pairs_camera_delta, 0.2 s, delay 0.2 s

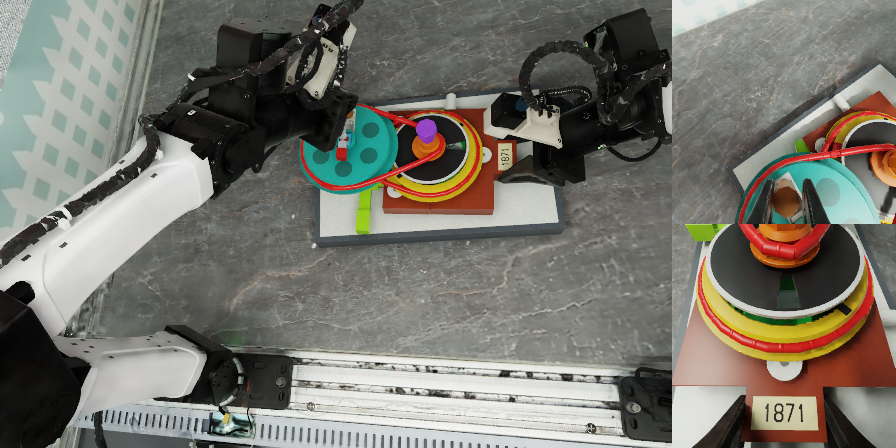R 235 -90 692, -58 21 79, 8 -95 31, 50. L 7 -163 660, 56 -34 76, 78 52 -34, 16. Camera 712, -20 -31 -93

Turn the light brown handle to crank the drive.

R: grip=-41 | L: position x=-1 y=-4 z=+2 rotation rx=+0.0 ry=-0.9 rz=-0.9 grip=-16
